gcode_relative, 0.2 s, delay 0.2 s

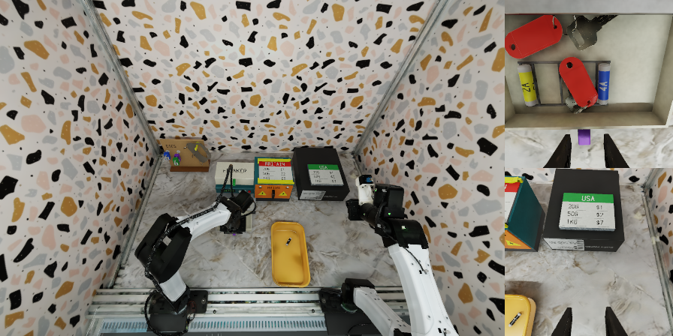R 269 -314 252, 71 0 -70, 0 -100 1, 30. L 258 116 45, 13 -2 -99, -1 -100 2, 30. Camera -100 59 905, 63 -2 -78, -1 -100 2

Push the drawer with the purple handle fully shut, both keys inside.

T1 G91 G1 X0.0 Y0.0 Z0.0 A0.0 B0.0 C0.0 S30.1
T2 G91 G1 X-0.2 Y-0.1 Z-3.9 A0.0 B0.0 C0.0 S30.0
